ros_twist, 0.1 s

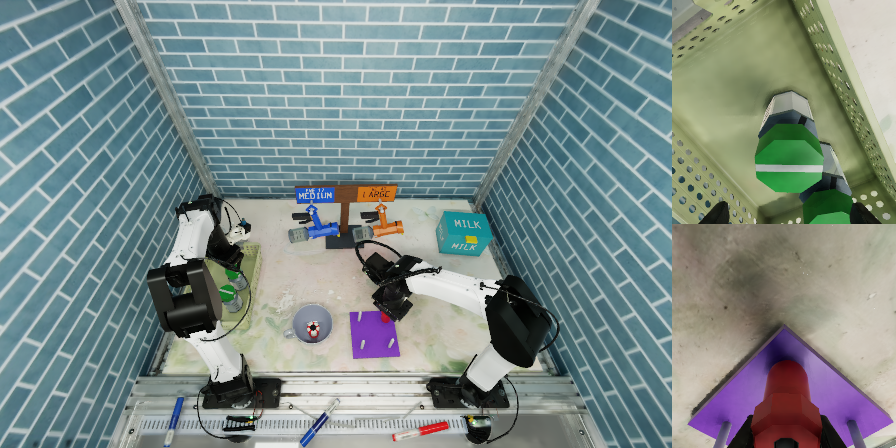R 205 -103 64, 0 0 -100, -70 -71 0, 36. L 328 388 144, 1 0 -100, -51 -86 0, 68. Camera -128 61 883, 64 -1 -77, 0 -100 1

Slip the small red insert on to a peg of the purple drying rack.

right_twist: {linear: {x: -0.002, y: -0.001, z: -0.010}, angular: {x: 0.02, y: 0.00, z: 0.06}}
right_gripper: {position: 0.000}
left_twist: {linear: {x: 0.000, y: 0.000, z: 0.000}, angular: {x: 0.00, y: 0.00, z: 0.00}}
left_gripper: {position: 0.068}
